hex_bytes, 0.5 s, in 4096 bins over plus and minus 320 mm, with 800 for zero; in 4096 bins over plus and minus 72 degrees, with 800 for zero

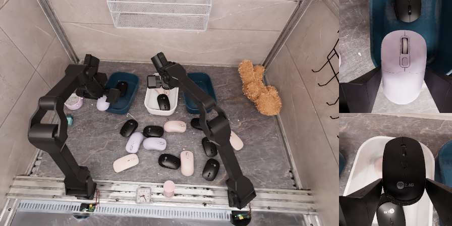R -1 713 615, -4 82 56, 100 0 7, 57. L -299 719 515, 5 97 22, 98 0 -21, 54. Camera 821, 1 85 52, 100 -2 0

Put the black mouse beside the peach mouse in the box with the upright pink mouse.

80080080080080080088D8D38DD85A7F380D811885
